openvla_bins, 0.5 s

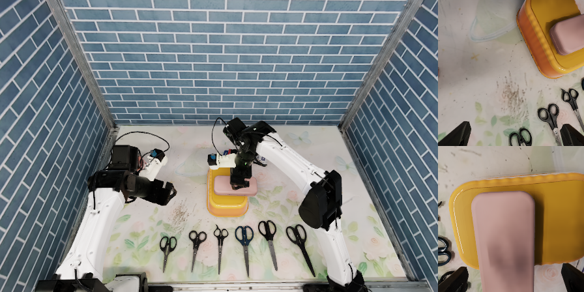R 59 108 884, -21 60 77, 5 -78 62, 88. L -184 138 784, 37 22 90, 89 21 -41, 86. Camera 887, 2 -64 -77

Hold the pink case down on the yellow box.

135 100 92 129 92 158 255 151 124 138 152 164 204 254
